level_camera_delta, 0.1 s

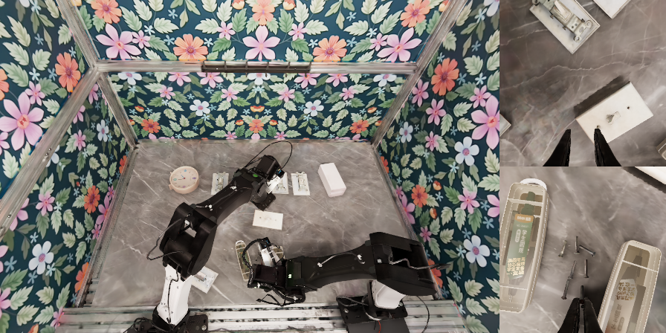R 79 896 261, -18 87 45, 92 -1 40, 5. L 58 818 483, 20 93 31, 71 8 -70, 22. Camera 923, 1 79 61, 100 -2 0

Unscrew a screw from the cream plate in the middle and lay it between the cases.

R500496505504502502513 L498532475473515520499
